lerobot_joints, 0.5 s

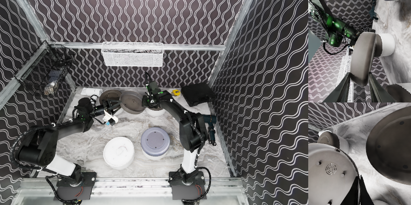R joints 27 104 87 -38 -9 31, 412 -64 162, 43 40 -81, 8 -91 -41, 5. L joints -13 89 40 45 53 98, 358 87 226, 42 -91 -5, 5 8 -100, 39. Camera -153 -94 885, 62 -3 -78, -1 -100 3
{"right_j1.pos": 26.9, "right_j2.pos": 104.2, "right_j3.pos": 86.9, "right_j4.pos": -37.7, "right_j5.pos": -9.1, "right_j6.pos": 31.3, "right_grip.pos": 5, "left_j1.pos": -12.9, "left_j2.pos": 88.6, "left_j3.pos": 39.9, "left_j4.pos": 44.9, "left_j5.pos": 52.9, "left_j6.pos": 97.7, "left_grip.pos": 42}

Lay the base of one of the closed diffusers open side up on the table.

{"right_j1.pos": 26.7, "right_j2.pos": 103.7, "right_j3.pos": 87.2, "right_j4.pos": -38.4, "right_j5.pos": -9.9, "right_j6.pos": 29.8, "right_grip.pos": 0, "left_j1.pos": -11.6, "left_j2.pos": 87.8, "left_j3.pos": 39.9, "left_j4.pos": 44.1, "left_j5.pos": 53.2, "left_j6.pos": 97.0, "left_grip.pos": 60}
